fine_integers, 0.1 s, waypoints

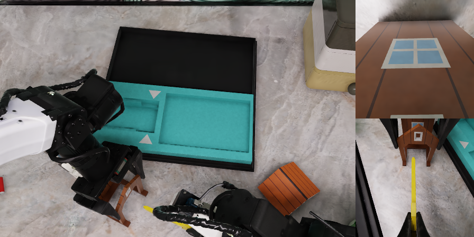R 130 -33 87, 30 62 -72, 91 -42 1, 6. L 195 88 73, -22 -43 -87, 89 -45 0, 79. Camera -24 -11 731, 50 1 -87, 1 -100 -1
12960,-3260,8741,-21885,-13986,-8858,573,19549,8838,7304,23995,14716,-6228,7898

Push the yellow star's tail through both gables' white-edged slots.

14187,-1608,9292,-21760,-13590,-9289,0,19537,8845,7304,23945,14700,-6195,3693
